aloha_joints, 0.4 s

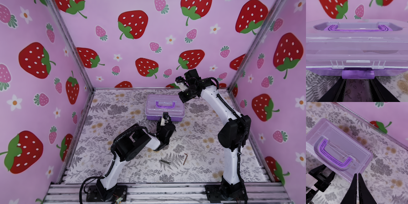R joints 21 120 122 -62 -4 -12, 482 -114 197, 44 24 -87, 53 -85 4, 4. L joints -49 125 60 42 -43 -16, 417 -11 51, 95 -7 -30, -7 -100 0, 45. Camera -117 65 880, 64 0 -77, -1 -100 -1
[-0.864, 2.186, 1.055, 0.729, -0.753, -0.281, 0.49, 0.364, 2.102, 2.125, -1.075, -0.074, -0.204, 0.05]

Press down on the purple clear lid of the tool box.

[-0.864, 2.186, 1.055, 0.729, -0.753, -0.281, 0.35, 0.372, 2.139, 2.039, -1.131, -0.067, -0.213, 0.04]
